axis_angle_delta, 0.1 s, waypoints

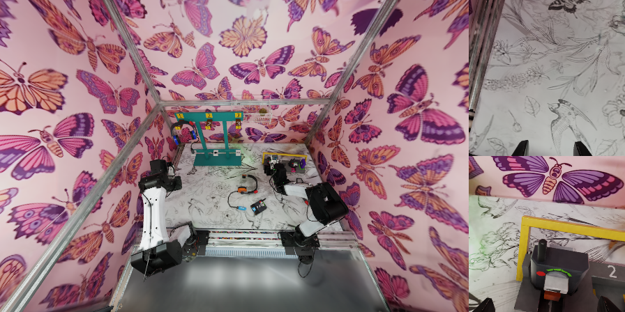R 433 -196 118, 93 2 -36, 5 -100 7, 75. L 217 378 216, 40 11 -91, 26 -96 0, 32. Camera -107 35 872, 63 3 -78, 2 -100 -2

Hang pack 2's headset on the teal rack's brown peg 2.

right position: -3.0 3.6 -0.7; rotation: -0.31 0.67 0.68 22.8; gripper: 7.4
left position: 0.0 0.0 0.1; rotation: -0.27 -0.82 -0.50 0.5; gripper: 3.4
